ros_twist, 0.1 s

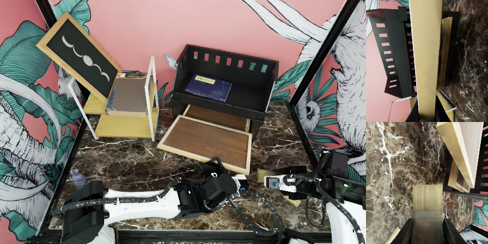R 196 -268 196, 51 41 -75, 84 -4 55, 37. L 243 -64 220, 90 -29 -33, -31 11 -94, 14. Camera -120 52 880, 63 0 -77, 1 -100 0

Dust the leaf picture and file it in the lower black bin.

right_twist: {linear: {x: 0.000, y: 0.000, z: 0.000}, angular: {x: 0.00, y: 0.00, z: 0.00}}
right_gripper: {position: 0.000}
left_twist: {linear: {x: 0.126, y: -0.043, z: -0.040}, angular: {x: -0.04, y: -0.06, z: -0.01}}
left_gripper: {position: 0.000}
